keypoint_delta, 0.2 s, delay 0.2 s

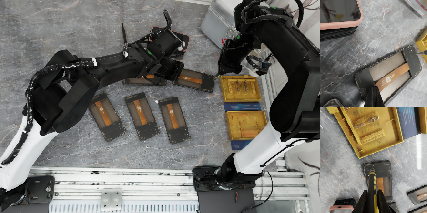R 306 609 376, -1 100 1, -32 1 -95, 14. L 168 685 389, 62 76 22, 74 -45 -50, 0. Camera 707, 14 93 35, 99 -15 0

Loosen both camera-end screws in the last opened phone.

R499502499496501486505501512 L497511497493507494492507493
